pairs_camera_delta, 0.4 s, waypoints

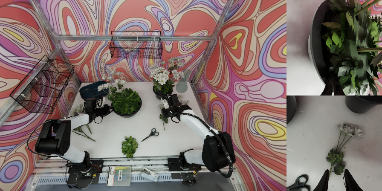R 161 120 865, -16 16 97, 94 -27 20, 23. L -229 104 910, 62 -8 78, 68 -44 -59, 4. Camera 857, 1 -64 -77

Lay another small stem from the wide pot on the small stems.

R: position x=-157 y=-48 z=-25 rotation rx=+22.4 ry=-12.5 rz=-2.2 grip=+1 | L: position x=-4 y=+21 z=+7 rotation rx=-5.0 ry=-1.5 rz=-0.2 grip=-1
